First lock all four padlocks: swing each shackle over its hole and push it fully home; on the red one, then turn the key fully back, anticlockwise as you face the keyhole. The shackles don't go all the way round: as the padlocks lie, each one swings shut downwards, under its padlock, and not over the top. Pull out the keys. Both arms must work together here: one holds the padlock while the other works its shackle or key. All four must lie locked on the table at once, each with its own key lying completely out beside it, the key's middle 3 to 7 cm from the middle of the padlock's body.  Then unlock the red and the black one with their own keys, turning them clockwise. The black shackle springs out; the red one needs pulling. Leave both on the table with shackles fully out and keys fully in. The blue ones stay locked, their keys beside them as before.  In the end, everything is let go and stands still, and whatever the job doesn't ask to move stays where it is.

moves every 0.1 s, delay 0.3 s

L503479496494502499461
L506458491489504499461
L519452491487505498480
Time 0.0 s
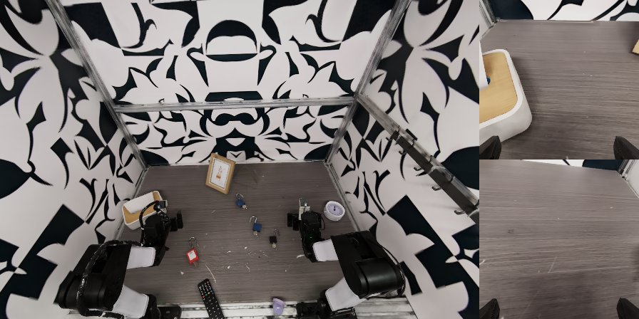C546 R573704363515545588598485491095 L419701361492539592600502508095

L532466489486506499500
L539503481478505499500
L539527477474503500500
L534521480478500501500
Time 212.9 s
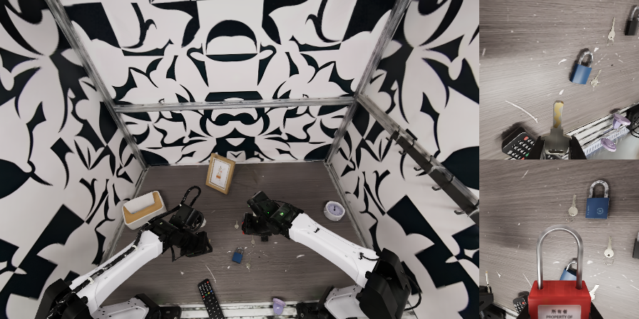C546 R507679332462588529592538505038 L470688315547588507588453503021

R528518483497505473490 L482530502497499529500
R529511487497505481490 L484531503497499527500
R528505491497504487490 L487522502497498520500
R524502493497504490490 L490519503498498513500
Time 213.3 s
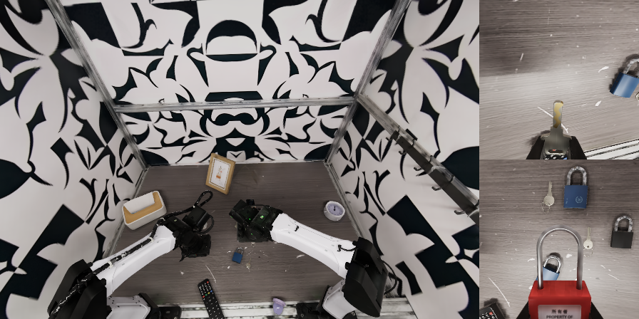C546 R507685328486595530599513506038 L467697316522597506597477501021

R521502492497503491490 L492517503499499508500
R520502492496503492490 L494518502498499506500
R518503492496502492490 L493520498497500506500
R514502493497501494490 L492517494495500506500
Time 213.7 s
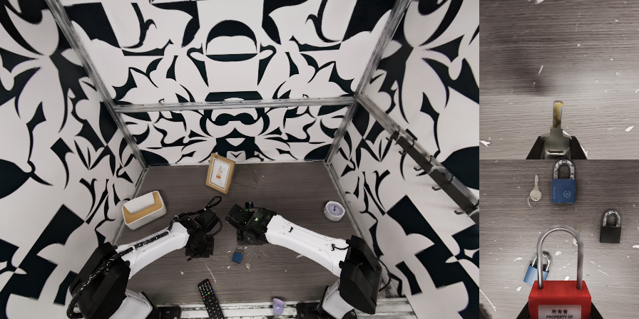C546 R509686327494595530600505504038 L465705318507600505600493501021

R510501495498501496490 L490516492495500506500
R506501497 L490515492495500506500
R503500499 L489516491494500506500
L489516491494500507500
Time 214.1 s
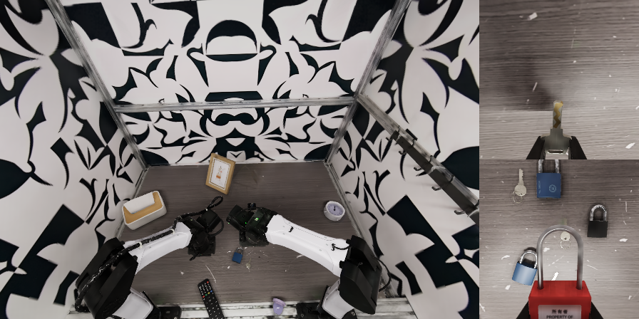C546 R512686326499596528600500502038 L467709320508599508600492501021

L489516491494500507500
L490516491494501506500
L489514490494501506500
L489511489494501506500
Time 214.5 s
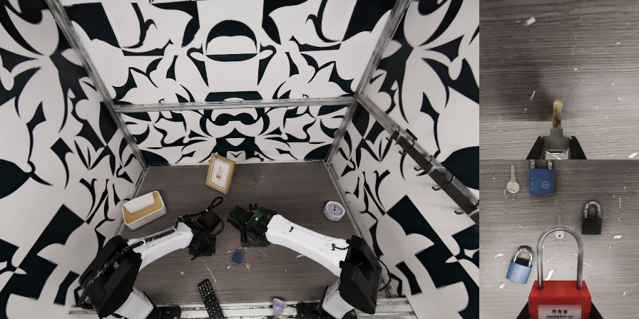C546 R513686325501596527600498502038 L467712321508599508600492502021

L489509489494501506500
L489508488494501507500
L489508488494501507500
L488508487494501507500
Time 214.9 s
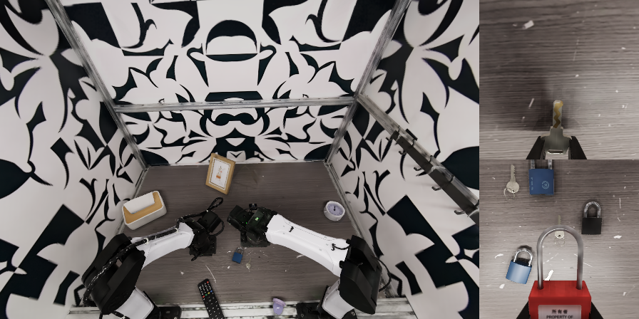C546 R513686325501596527600498502038 L467713321508599509600492502021

L490507488494501506500
L492504490495501504500
L495502494497500503500
L497500497
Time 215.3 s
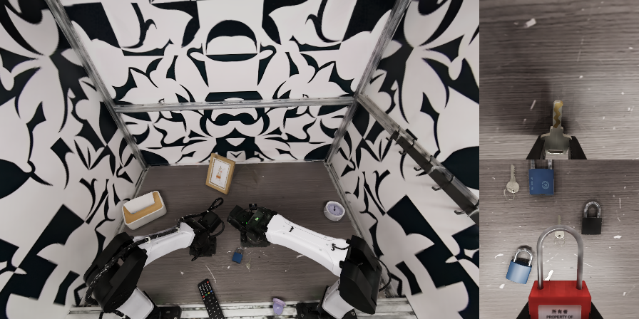C546 R513686325501596527600498502038 L466714321506600507600494502021

hold
hold
hold
hold
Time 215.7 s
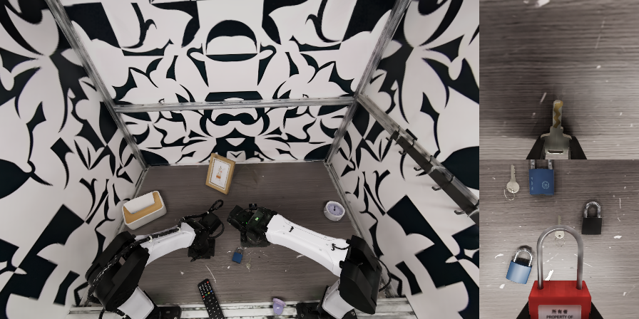C546 R513686325501596527600498502038 L464715319502600503600498502021

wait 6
L501500501500500499517
L501500501500500499517
L502500501500500499511
hold
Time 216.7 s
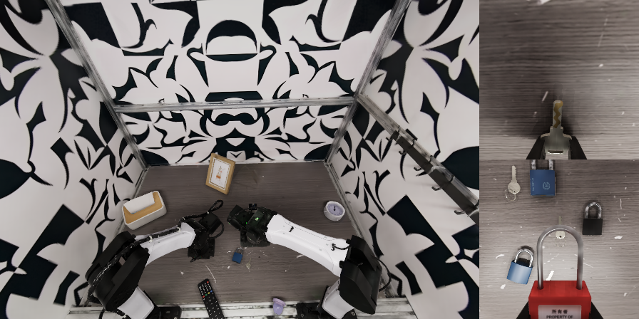C546 R513686325501596528600498502038 L464715319502600503600498502026

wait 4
L501496500
L501492500
L501486500
L500480500
L499474499
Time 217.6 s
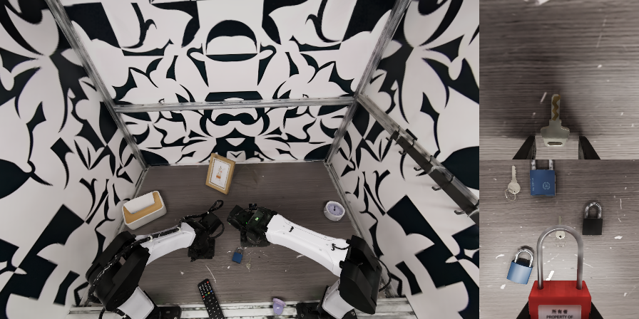C546 R513686325501596528600498502038 L464715319502600503600497502037

L499468498
L496462499504503500500
L493459499506506500500
L483460502510512500500
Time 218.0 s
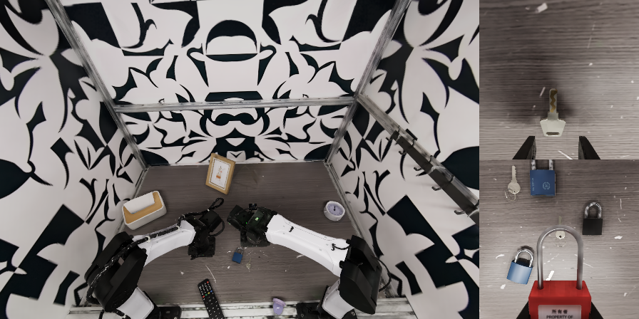C546 R513686325501596528600498502038 L465711319503600503600497502037

L475463506514517501500
R486506499 L467467510517520501500
R472511499 L463472511518521501500
R460517500 L465479509515520501500
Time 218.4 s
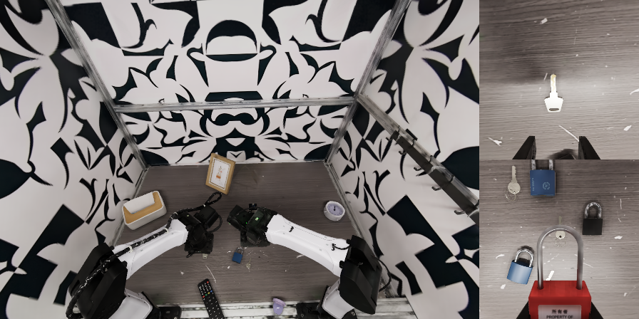C546 R513686325501596528600498502038 L464700320506599510600494496037

R454524500 L472483510514520501500
R456526500 L478485511513519500500
R470520500 L486490508510516500500
R470519501 L488488509510515498500
